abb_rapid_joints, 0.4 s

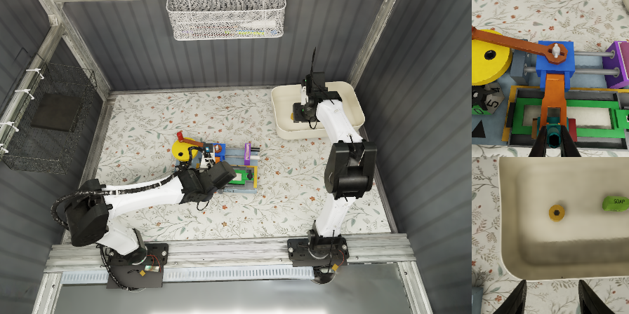R joints 1 104 89 -45 0 0, 457 -296 154, 49 1 -87, 1 -100 -1, 52. L joints -63 87 56 -31 -38 -49, 252 44 125, 72 -5 -69, -6 -100 1, 11. Camera -182 -48 959, 50 1 -86, -3 -100 -3
T_ROB_R: MoveAbsJ [0.8,104.3,88.9,-44.9,0.1,0.3], vmax, fine, tool0;
T_ROB_R: g_MoveTo 52.2;
T_ROB_L: MoveAbsJ [-62.7,86.7,56.3,-30.7,-38.4,-49.3], vmax, fine, tool0;
T_ROB_L: g_MoveTo 11.4;

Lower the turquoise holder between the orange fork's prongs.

T_ROB_R: g_MoveTo 52.8;
T_ROB_L: MoveAbsJ [-60.1,88.8,57.2,-28.0,-35.5,-45.6], vmax, fine, tool0;
T_ROB_L: g_MoveTo 0.0;
